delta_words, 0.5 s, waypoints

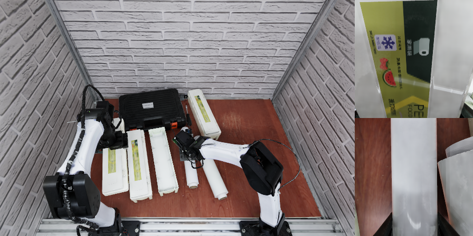R 67 851 445, -4 91 42, 100 0 9, 55. L -261 706 391, -1 100 9, 98 0 22, 88. Camera 885, 1 78 62, 100 -1 0

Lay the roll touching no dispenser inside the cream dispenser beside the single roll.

R right 6 up 88 near 6 tipaway 3 tipright 1 close 17 L tipaway 0 close 12
